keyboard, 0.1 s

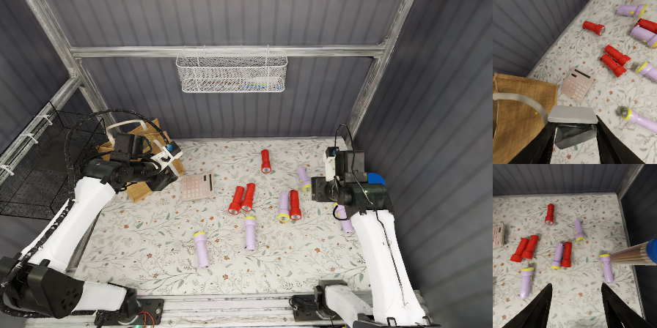R 232 607 407, -1 78 63, 100 0 1, 62. L -261 621 477, 33 76 56, 65 25 -72, 50. Camera 872, -1 77 64, 100 1 0

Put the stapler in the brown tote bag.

L> a21 r8 w19 q6 l2 x41
